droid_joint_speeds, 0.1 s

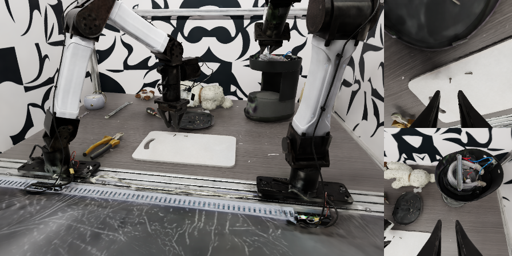R joints 14 82 84 -48 6 6, 388 -234 283, 69 5 -72, 8 -100 1, 22. L joints -41 111 79 -55 0 -18, 263 59 49, 0 -1 -100, -42 -91 1, 28. Camera -550 -138 393, 91 15 -39, 16 -99 0

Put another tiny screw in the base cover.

[-0.18, 0.95, 0.94, 0.00, -0.16, -0.14, 0.76, 0.03, 0.00, 0.01, -0.01, 0.01, 0.03, 0.71]
